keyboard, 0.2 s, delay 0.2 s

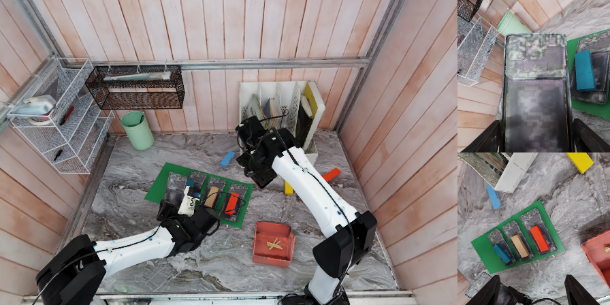R 62 640 435, -9 94 34, 63 32 -70, 65. L -209 759 386, -46 38 80, 73 68 10, 75. Camera 889, -2 78 63, 100 2 0

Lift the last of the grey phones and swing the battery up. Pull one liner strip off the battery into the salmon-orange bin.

R> a4 f6 s2 k1 l1 L> d30 f14 w2 e6 j9 x17
